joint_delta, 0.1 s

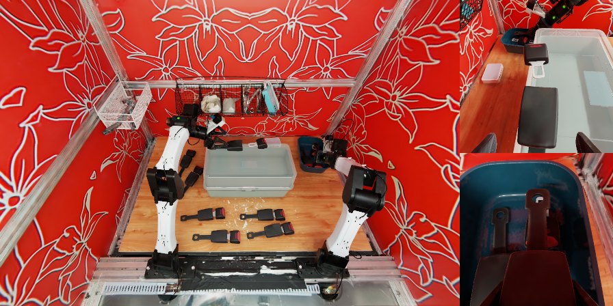R joints -16 118 79 -7 -6 -6, 527 -441 84, 71 -9 -70, -13 -99 -1, 50. L joints -8 130 139 -72 61 62, 469 90 283, 10 -90 -43, -100 -9 -3, 69. Camera -129 66 887, 65 0 -76, 0 -100 0

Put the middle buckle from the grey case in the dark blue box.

R501525480572498502457 L500500500500500500501
